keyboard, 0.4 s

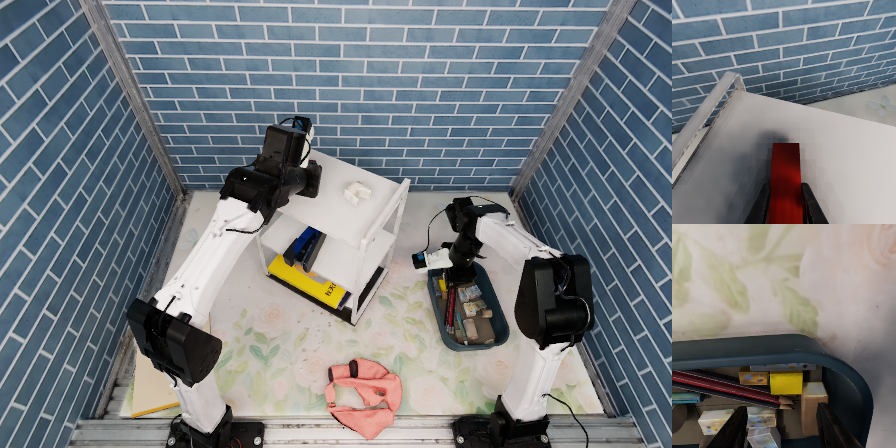R 311 817 493, -6 100 -1, -3 1 100, 49. L -58 530 587, 22 55 81, 96 1 -27, 20. Camera 893, 1 77 64, 100 -1 0

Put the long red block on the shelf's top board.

R> x1 L> x14
